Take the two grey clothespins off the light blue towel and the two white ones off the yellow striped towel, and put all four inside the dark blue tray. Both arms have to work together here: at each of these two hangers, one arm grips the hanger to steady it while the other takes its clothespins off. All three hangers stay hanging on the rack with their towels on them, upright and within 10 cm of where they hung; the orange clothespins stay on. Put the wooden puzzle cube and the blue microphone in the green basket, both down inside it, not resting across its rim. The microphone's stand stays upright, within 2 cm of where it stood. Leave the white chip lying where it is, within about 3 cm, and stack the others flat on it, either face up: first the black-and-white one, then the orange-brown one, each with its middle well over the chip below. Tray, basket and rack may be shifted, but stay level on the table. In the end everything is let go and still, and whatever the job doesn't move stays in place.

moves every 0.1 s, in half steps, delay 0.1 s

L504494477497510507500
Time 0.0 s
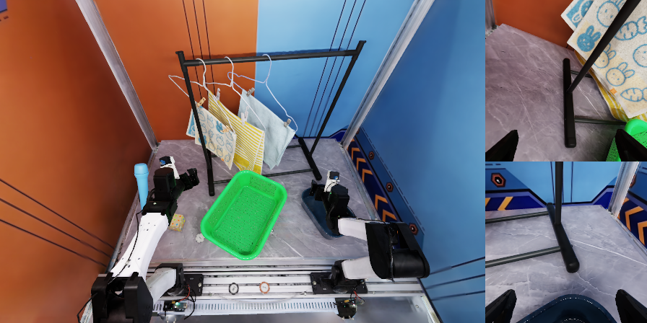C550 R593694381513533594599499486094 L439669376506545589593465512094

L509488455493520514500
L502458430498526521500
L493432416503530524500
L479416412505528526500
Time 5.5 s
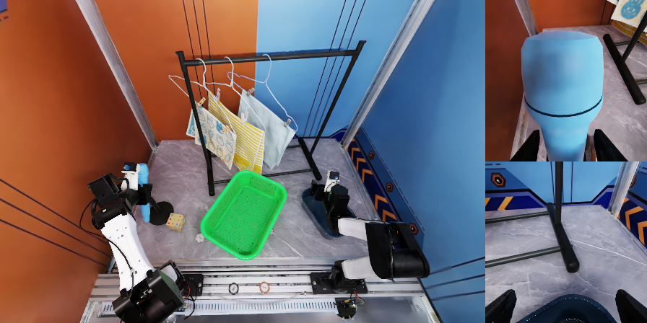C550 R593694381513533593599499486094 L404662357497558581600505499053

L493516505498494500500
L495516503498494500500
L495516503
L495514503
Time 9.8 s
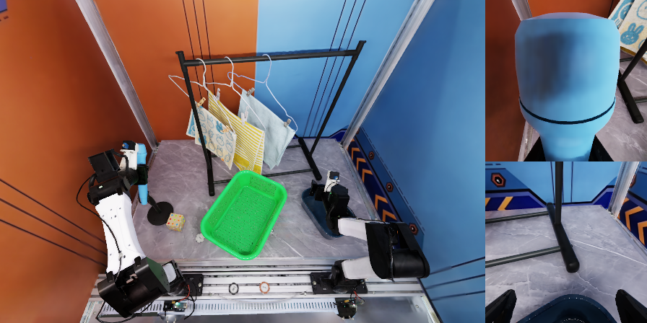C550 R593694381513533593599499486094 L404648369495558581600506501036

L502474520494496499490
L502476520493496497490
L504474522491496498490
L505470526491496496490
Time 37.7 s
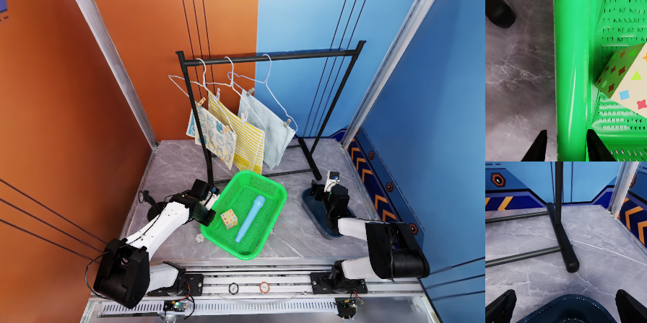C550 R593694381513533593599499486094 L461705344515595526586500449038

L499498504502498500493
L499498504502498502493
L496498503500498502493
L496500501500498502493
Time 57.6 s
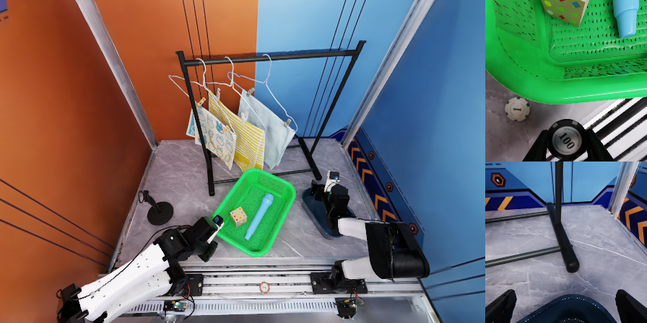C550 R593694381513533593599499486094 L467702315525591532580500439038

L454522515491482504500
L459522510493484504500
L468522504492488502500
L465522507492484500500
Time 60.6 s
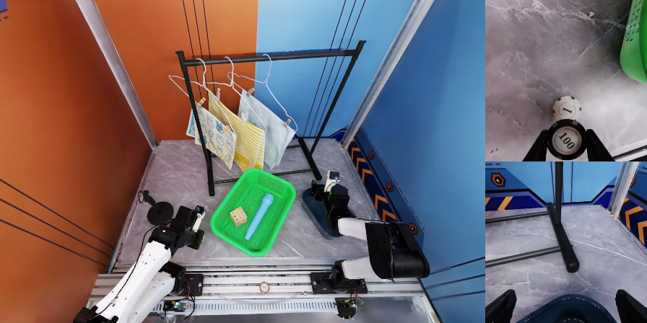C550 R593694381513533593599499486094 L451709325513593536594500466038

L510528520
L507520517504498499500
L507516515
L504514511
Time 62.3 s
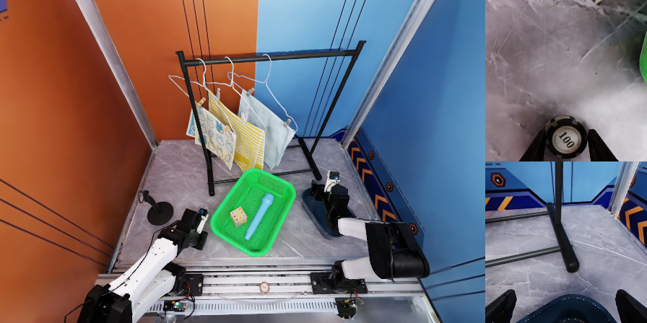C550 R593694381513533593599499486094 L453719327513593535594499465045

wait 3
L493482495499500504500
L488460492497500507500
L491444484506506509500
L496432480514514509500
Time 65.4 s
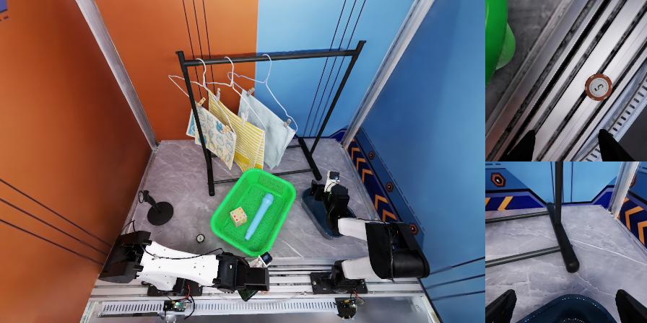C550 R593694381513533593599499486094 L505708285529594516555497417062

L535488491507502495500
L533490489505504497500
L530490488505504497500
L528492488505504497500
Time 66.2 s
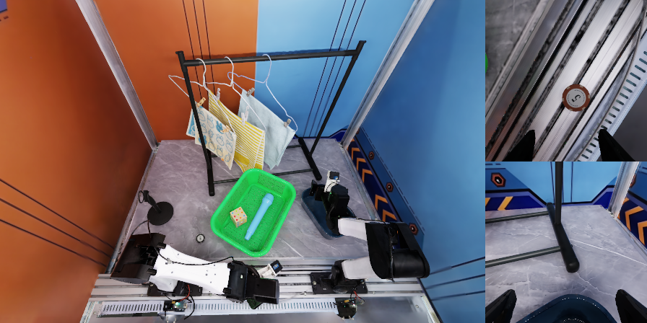C550 R593694381513533593599499486094 L512708281531593517551499414062

L517492495
L512490500
L509490502
L509490502
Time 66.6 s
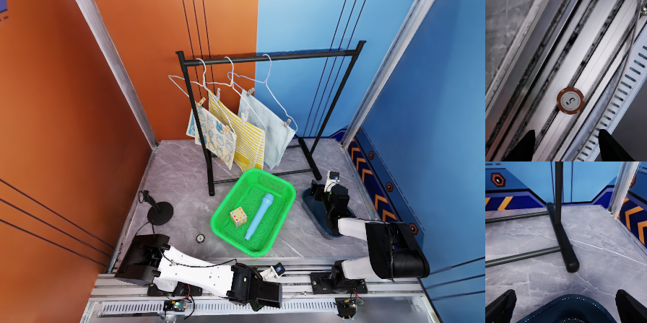C550 R593694381513533593599499486094 L514708280531593518550500414062

L509490502
L509490502
L507492503
L502496502
hold
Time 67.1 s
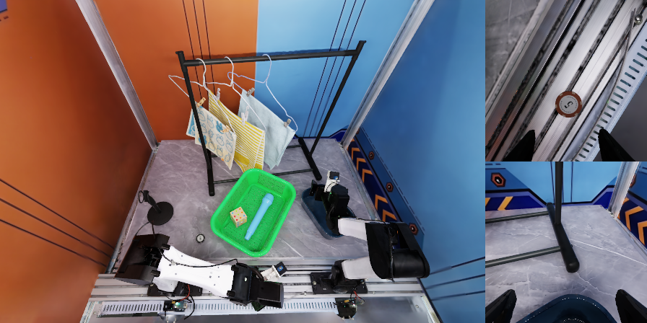C550 R593694381513533593599499486094 L515707280533593519551500414062

L496502501
L496502501
hold
hold
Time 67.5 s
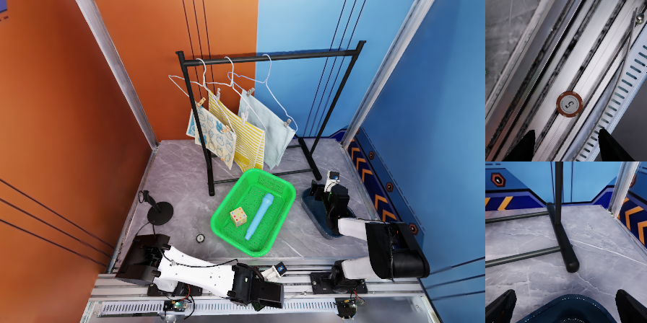C550 R593694381513533593599499486094 L515707280532593519551501414062

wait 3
L510516500499502496500
L520532500499502494500
L523546502
L515554503
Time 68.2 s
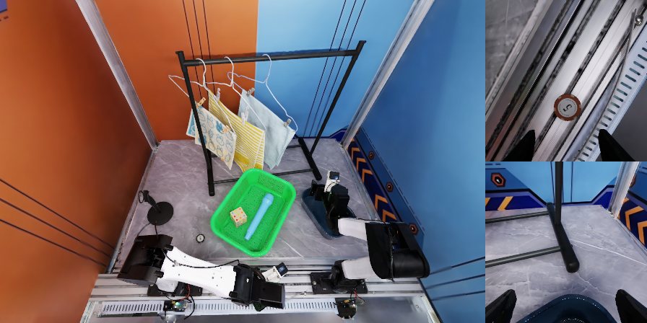C550 R593694381513533593599499486094 L517709280533593519551500414062

L507548505
L505538505500500498496
L505532505
L503530505
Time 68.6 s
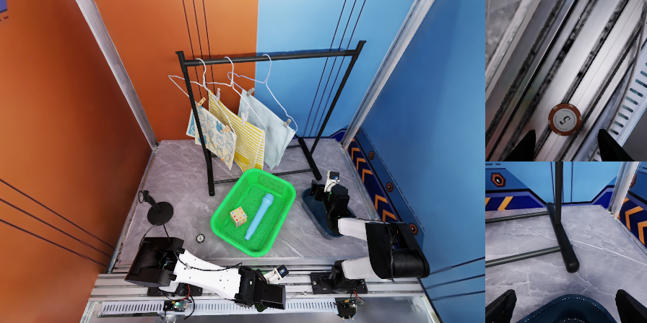C550 R593694381513533593599499486094 L518715280533593519550500414059

L497526505
L495524505
L495524505
L493528505500502502500
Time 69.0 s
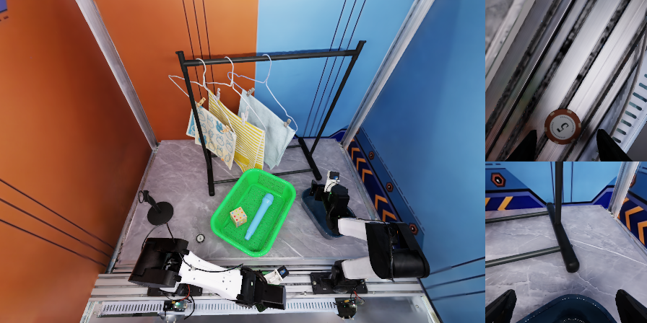C550 R593694381513533593599499486094 L519718280533592519550500414058

L491530506
L491524506
L491518506
L493514505
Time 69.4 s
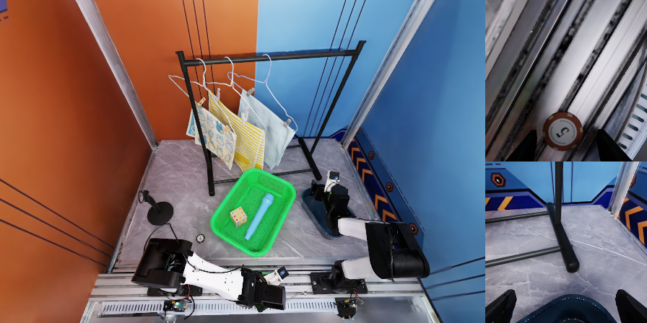C550 R593694381513533593599499486094 L519720280533593519550501413058

L491514506
L491514506
L489514506
L493510505
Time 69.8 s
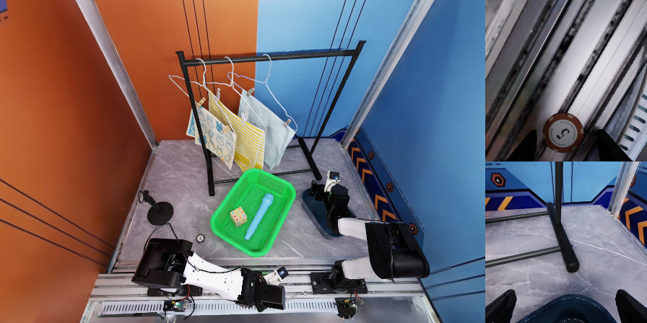C550 R593694381513533593599499486094 L518721280533592519550501413058

L496506503
L496504501
L494504499
L494504499
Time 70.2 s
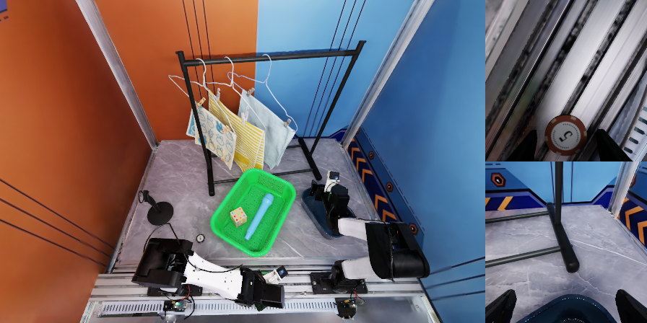C550 R593694381513533593599499486094 L519721281534592519550500413058

L494504499
L494504499
L494504499
L494504499
L494504499
L494504499
L494504499499500504495
L494504499499500504495
L494504499499500504492
L494504499499500504492
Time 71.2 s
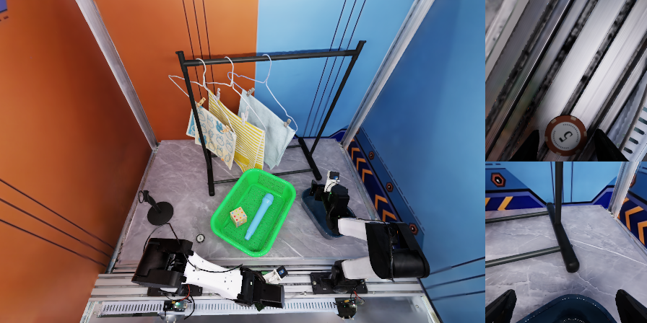C550 R593694381513533593599499486094 L519721281534592519550500413053

L494504499499500504492
L494504499499500504492
L496504499498500502492
L497502496498500502492
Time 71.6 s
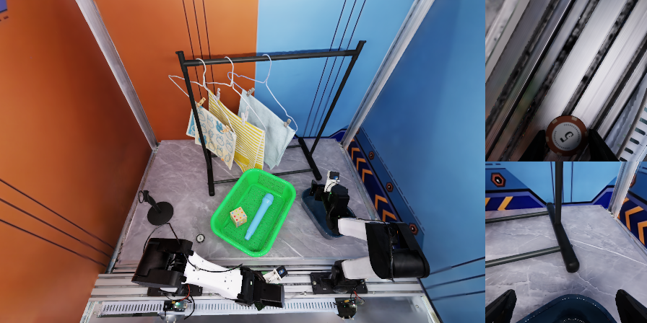C550 R593694381513533593599499486094 L519721281534592519550500413041

L497502496498500502492
L497502496500500502492
L498502498500500502495
L498502498500500502495
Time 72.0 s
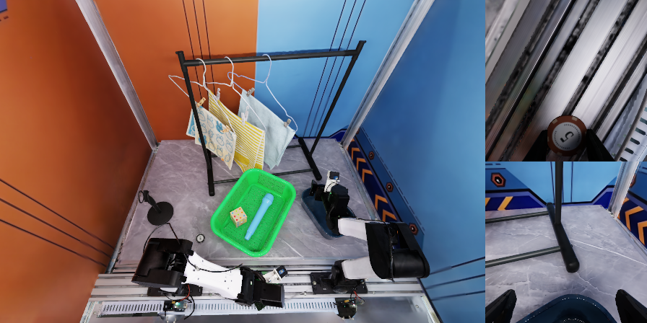C550 R593694381513533593599499486094 L519721281533592519550500413038

L491492498501500504506
L485482499502500508500
L484466501502500508500
L484448503502500508500
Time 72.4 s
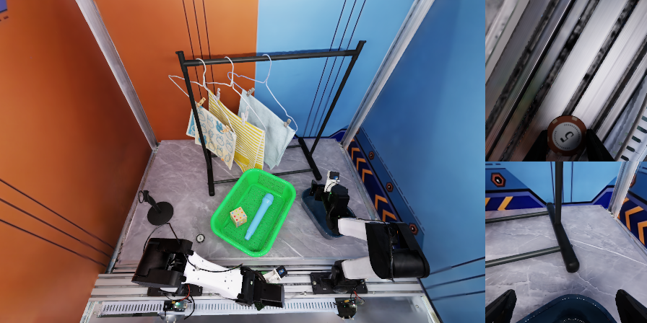C550 R593694381513533593599499486094 L517721281531593519550502413038

L502418500499498496500
L524388497499498484500
L536398497498498478500
L534424497498498480500
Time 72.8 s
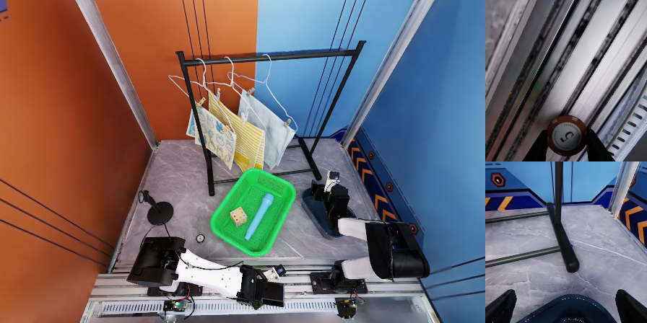C550 R593694381513533593599499486094 L514714281525595519549505413038

L520456500499498486500
L516466499500500488500
L522466500501498485500
L526464499501498484500
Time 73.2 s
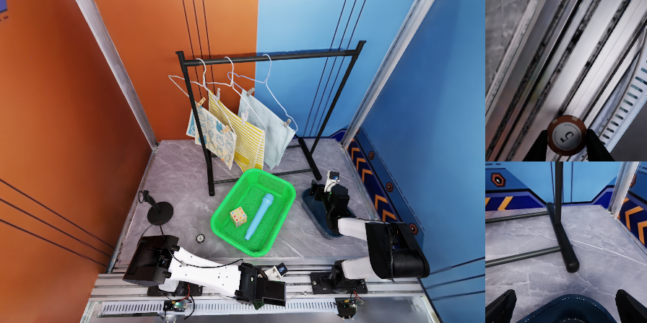C550 R593694381513533593599499486094 L514711281525595519549504413038

L526464499501498484500
L523470502501498485500
L517482503502498489500
L511494502503500495500
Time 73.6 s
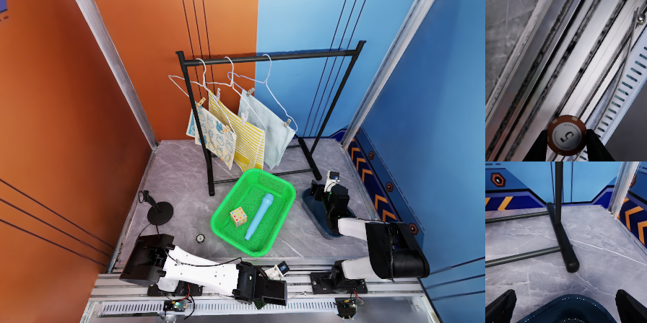C550 R593694381513533593599499486094 L517707281530594518550501413038

L507500503
L504500501
hold
hold
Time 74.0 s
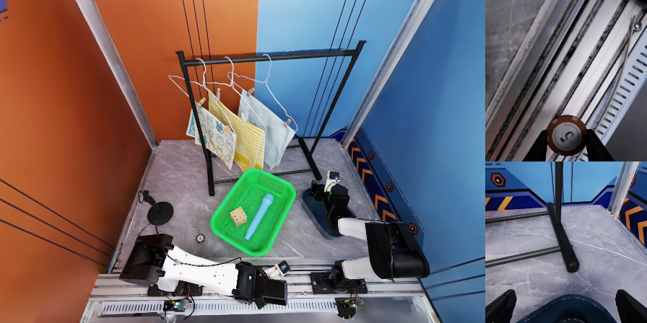C550 R593694381513533593599499486094 L518707281532593519550501414038

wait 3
L471498510493496505500
L445494521488490513500
L421486532484484513500
L402484542483480516500
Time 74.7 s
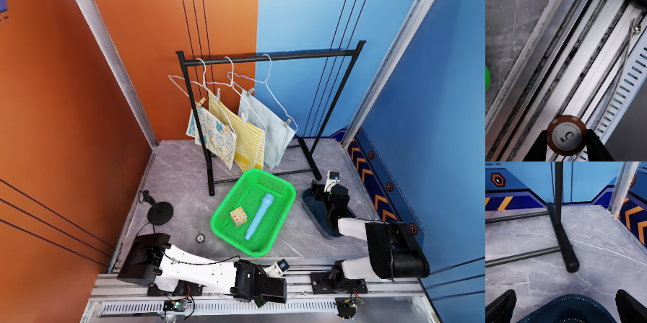C550 R593694381513533593599499486094 L516704283532593519552499415038

L398492539483482518500
L397496537483480518500
L395500535483480518500
L398502532485480517500
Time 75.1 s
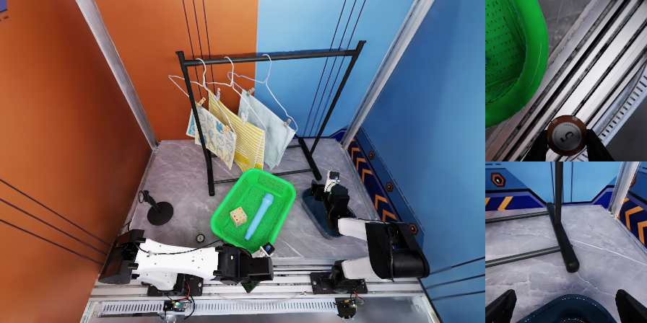C550 R593694381513533593599499486094 L506699291529594517562495422038

L398502532487480517500
L398504530487480515500
L402508528487480515500
L400512528489478514500
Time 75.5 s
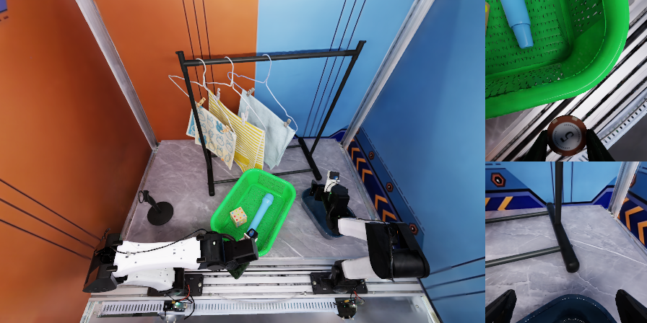C550 R593694381513533593599499486094 L494696299526595518572493431038

L402516528491478514500
L405520525492480512500
L407522527494478511500
L407524527498478509500
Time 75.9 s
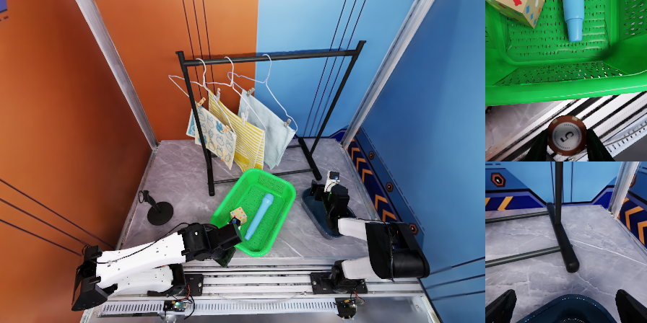C550 R593694381513533593599499486094 L482695307522595521582493444038

L417526523498480509500
L419530524502478508500
L420534528503476505500
L431534524503480505500
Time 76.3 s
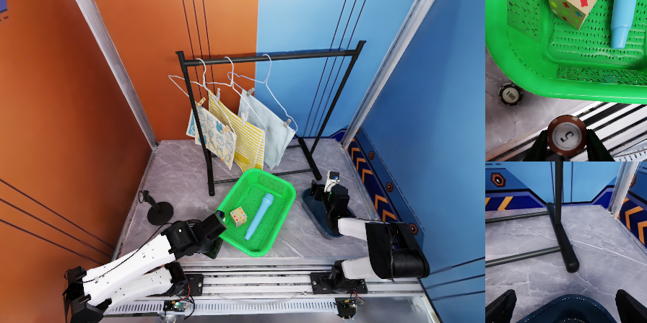C550 R593694381513533593599499486094 L470696313519594527590495457038

L437534523505482505500
L451530522505486505500
L455532521505486505500
L461528520503486504500
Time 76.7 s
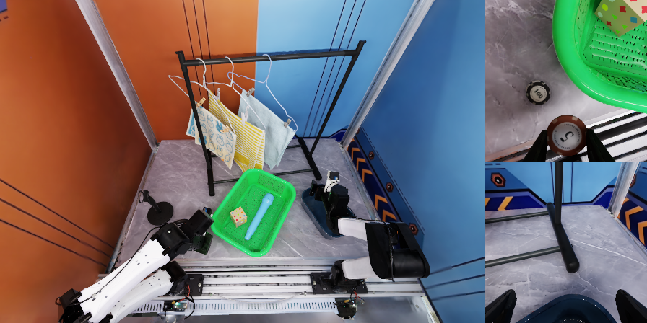C550 R593694381513533593599499486094 L460699318513593533595497469038

L474522511502492502500
L479520508500494502500
L482522504500494502500
L480524504498494502500
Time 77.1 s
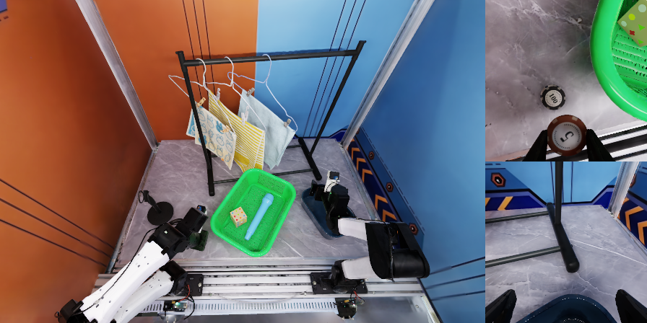C550 R593694381513533593599499486094 L456700321511592537597498476038

L480524502498492502500
L480522502498492502500
L482522502498494502500
L484522501498494502500
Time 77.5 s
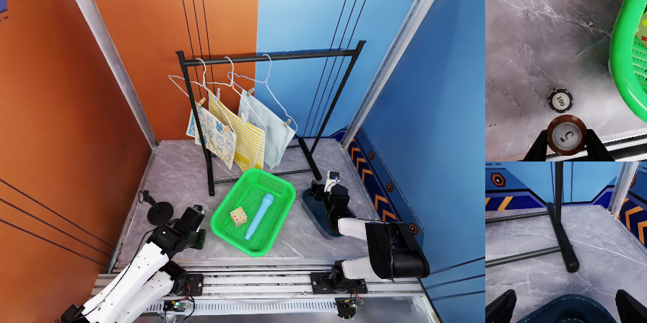C550 R593694381513533593599499486094 L454701322509592538598499480038

L487520498
L493518497
L495516495
L495516495
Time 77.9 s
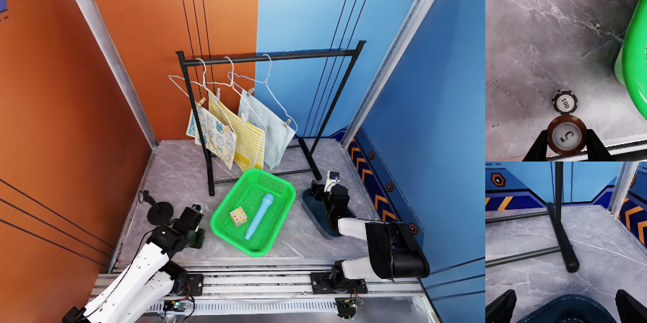C550 R593694381513533593599499486094 L452702323507592539598500482038

L495516493
L495516493
L496514493
L499508496
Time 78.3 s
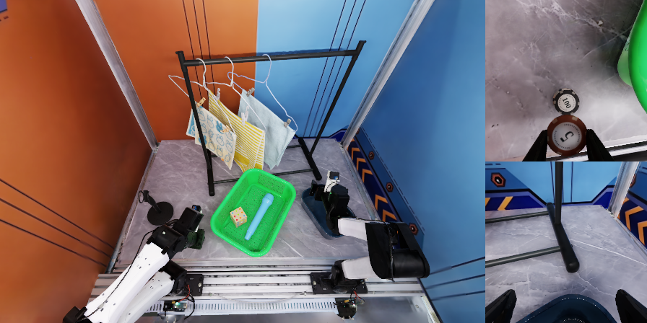C550 R593694381513533593599499486094 L452703323507592538598500483038

hold
hold
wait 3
L504512509502502498500
L508526519
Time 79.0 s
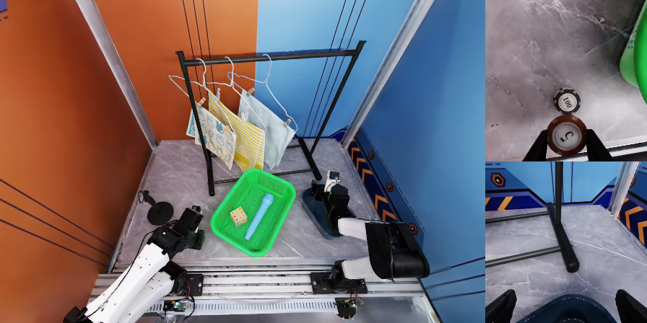C550 R593694381513533593599499486094 L452704323506592538598500483038

L509536523
L511538524
L511534522
L508528521505502495500
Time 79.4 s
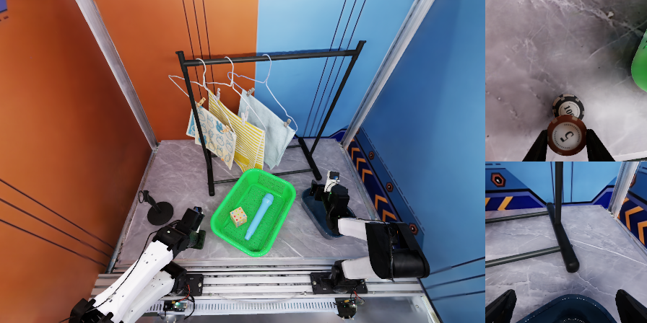C550 R593694381513533593599499486094 L452710324506593537598501483038

L507522517
L507518513
L508516511502502498500
L507514507
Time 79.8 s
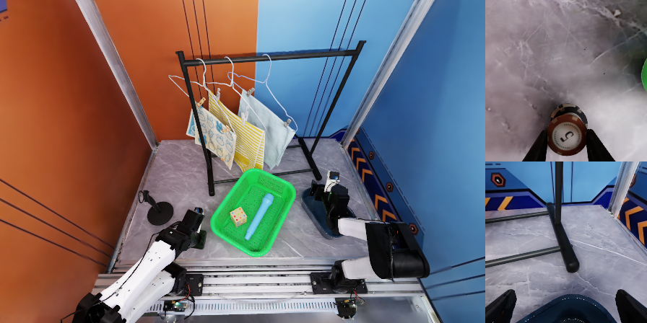C550 R593694381513533593599499486094 L452715326507592538598500483038

L505514505
L502514502
L502514500498500500500
L502506500
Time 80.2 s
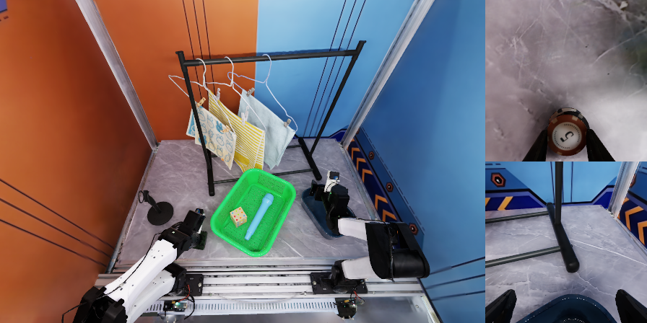C550 R593694381513533593599499486094 L452718326506593537598500482038

L504502501
hold
hold
hold
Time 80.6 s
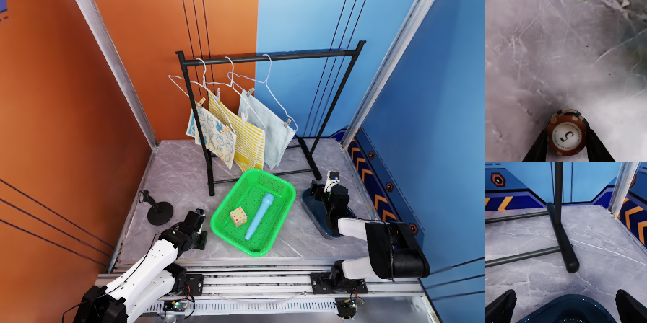C550 R593694381513533593599499486094 L452718326506593537598500482038

hold
hold
R498500500 L500500500500500500514
R498502500 L500498500502500500511
R500492522500498500500 L505476503502506500507
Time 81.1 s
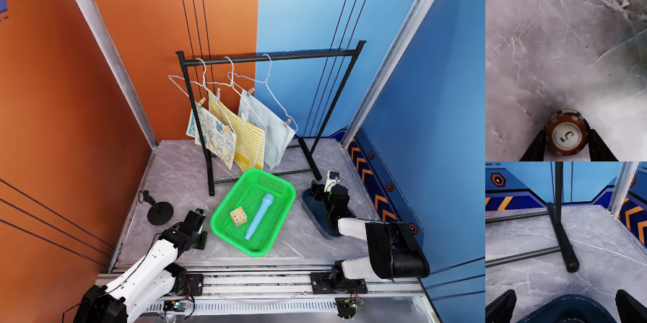C550 R593694381513533593599499486094 L452718326506593537598500482046

R503482546502496500500 L509454504502512500500
R504470573506494499500 L503450516512516498500
R505464585508494500500 L499452525524520495500
R502468581508494498500 L491470524526520497500
